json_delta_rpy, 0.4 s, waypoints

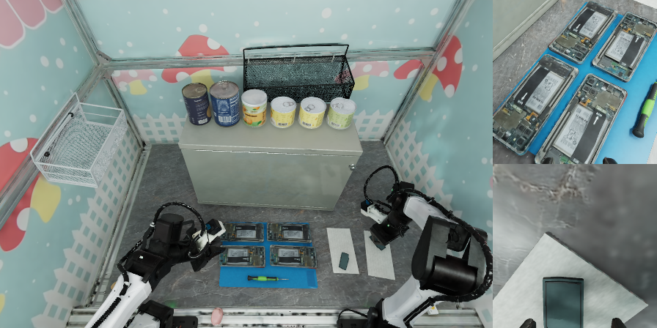R 280 -403 30, 1 0 -100, 48 -88 1, 45. L 201 144 153, 37 -69 -61, -88 -48 0, 27. Camera -91 35 908, 62 3 -78, 2 -100 -3

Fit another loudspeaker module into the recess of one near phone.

{"right": {"position": {"x": -4.8, "y": 4.2, "z": -15.1}, "rotation": {"roll": 0.2, "pitch": 0.2, "yaw": 0.7}, "grip": 0.49}, "left": {"position": {"x": 0.0, "y": 0.1, "z": -0.3}, "rotation": {"roll": 0.1, "pitch": 0.0, "yaw": -0.1}, "grip": 0.30}}
